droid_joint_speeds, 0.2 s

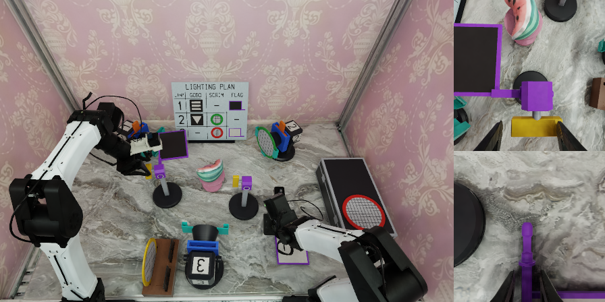R joints 26 79 25 -6 14 25, 271 -216 16, 54 -1 -84, -2 -100 0, 26. L joints -2 110 103 -76 30 75, 382 202 182, 9 -51 -86, -98 -19 1, 56. Camera -127 -39 879, 63 -1 -77, -1 -100 1

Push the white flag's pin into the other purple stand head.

[0.00, 0.00, 0.00, 0.00, 0.00, 0.00, 0.77, 0.00, 0.00, 0.03, -0.02, 0.00, 0.00, 0.40]
